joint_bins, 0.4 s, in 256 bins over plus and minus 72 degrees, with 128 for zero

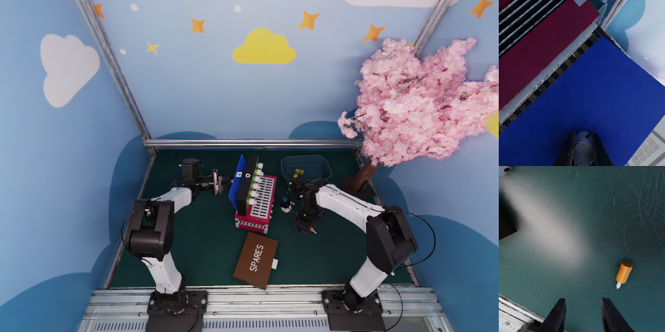R joints 30 98 70 -66 -1 -18, 246 -160 80, -7 -2 -100, 73 -68 -4, 35. L joints -4 103 59 13 69 -106, 398 115 186, 24 -95 -18, 71 5 70, 16. Camera -131 65 903, 65 -1 -76, -1 -100 1

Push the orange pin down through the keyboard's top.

120 146 147 114 135 129 91 128 130 128 129 128 127 0
